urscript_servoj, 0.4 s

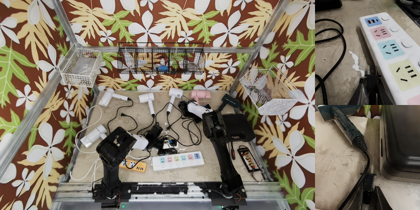R joints 19 148 117 -72 58 106, 465 -289 13, 14 -84 -52, -98 -18 2, 20. L joints -41 108 44 12 46 44, 213 -34 21, -15 -82 -55, -98 19 -2, 24. Camera -108 68 887, 62 -1 -78, -1 -100 0
servoj([0.3331, 2.5832, 2.0342, -1.2611, 1.0109, 1.8459]) # right
rq_move(200) # right
servoj([-0.7102, 1.8827, 0.7689, 0.2164, 0.8015, 0.7697]) # left
rq_move(190) # left

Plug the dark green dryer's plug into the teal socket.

rq_move(203) # right
servoj([-0.7314, 1.8704, 0.8799, -0.0713, 0.7175, 0.8677]) # left
rq_move(193) # left
